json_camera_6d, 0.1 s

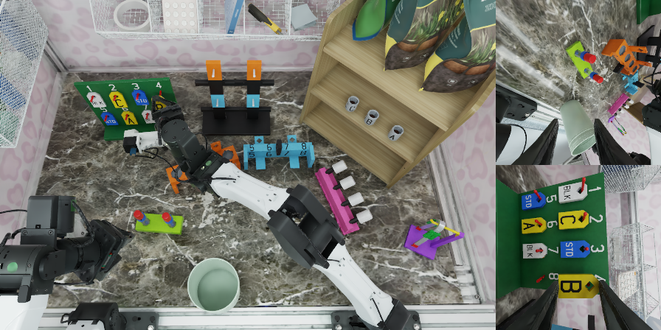R -221 -138 855, -52 -70 50, 3 -59 -80, 56. L -255 167 702, 31 12 94, 52 -85 -7, 46. Camera 896, 1 -40 -91
{"right": {"position": [-0.221, -0.138, 0.855], "rotation": [-0.855, 0.401, -0.330, 0.031, -0.595, -0.803], "gripper": 0.056}, "left": {"position": [-0.255, 0.167, 0.702], "rotation": [-0.793, -0.514, 0.327, 0.522, -0.850, -0.069], "gripper": 0.046}}

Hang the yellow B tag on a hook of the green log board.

{"right": {"position": [-0.219, -0.145, 0.860], "rotation": [-0.854, 0.405, -0.328, 0.023, -0.598, -0.801], "gripper": 0.051}, "left": {"position": [-0.255, 0.167, 0.702], "rotation": [-0.793, -0.514, 0.327, 0.522, -0.850, -0.070], "gripper": 0.046}}
